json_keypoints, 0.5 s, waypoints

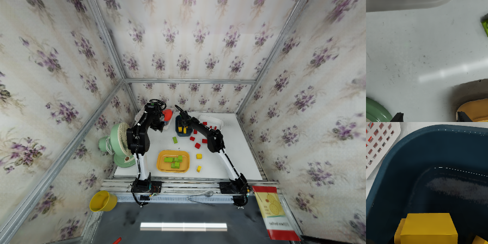R 542 76 56, 60 31 -74, 32 -94 -14, 42. L 374 256 155, 0 -1 -100, -28 -96 1, 43. Camera -148 66 854, 66 -1 -75, 1 -100 2
{"right": {"points": [470.0, 38.7, 144.4, 532.1, 105.2, 60.3, 552.0, 47.0, 51.9]}, "left": {"points": [374.6, 257.0, 274.8, 365.2, 225.8, 155.1, 382.7, 286.2, 154.5]}}

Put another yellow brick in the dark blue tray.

{"right": {"points": [475.1, 39.4, 144.7, 539.9, 114.9, 68.0, 564.1, 45.5, 56.2]}, "left": {"points": [372.8, 256.2, 275.2, 364.4, 225.7, 155.3, 381.8, 285.9, 155.1]}}
